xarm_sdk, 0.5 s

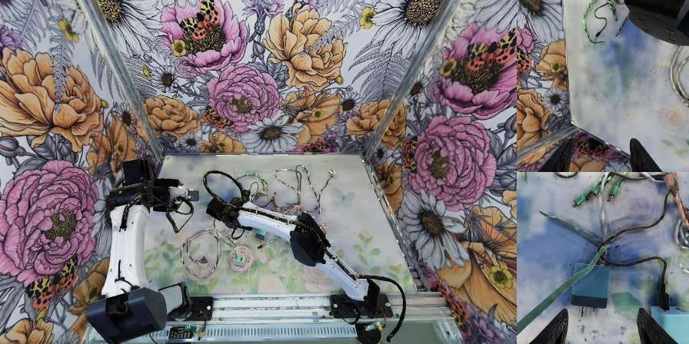R 318 103 55, 48 -16 -86, -29 -96 1, 61. L 305 314 265, 60 -27 -76, -78 3 -63, 52. Camera -127 57 887, 64 -2 -76, -1 -100 1
right.set_servo_cartesian([317.8, 102.7, 54.8, 179.0, -30.3, -16.3])
right.set_gripper_position(562)
left.set_servo_cartesian([304.7, 314.2, 264.9, -140.3, -11.1, -101.1])
left.set_gripper_position(476)

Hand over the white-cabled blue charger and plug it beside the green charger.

right.set_servo_cartesian([319.9, 99.2, 56.2, 178.8, -31.5, -16.6])
right.set_gripper_position(570)
left.set_servo_cartesian([328.8, 325.1, 292.2, -130.7, -11.2, -105.9])
left.set_gripper_position(481)
